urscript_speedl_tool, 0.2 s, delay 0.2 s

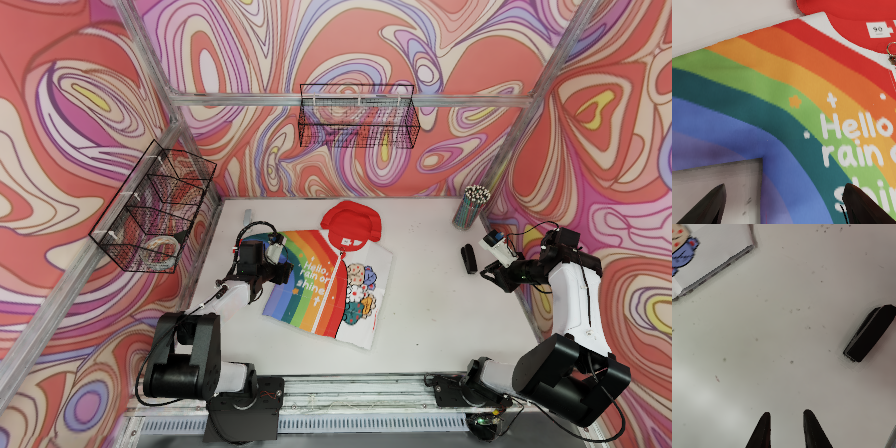R 423 680 391, -34 82 46, 82 2 57, 19. L -178 783 481, 29 68 67, 93 -3 -37, 69. Camera 878, 0 77 64, 100 0 0

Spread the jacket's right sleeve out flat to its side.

speedl(in_tool([0.000, 0.000, 0.000, 0.00, 0.00, 0.00]), a=5) # right
rq_move(199) # right
speedl(in_tool([0.022, 0.107, 0.027, 0.00, -0.07, 0.02]), a=5) # left
rq_move(87) # left
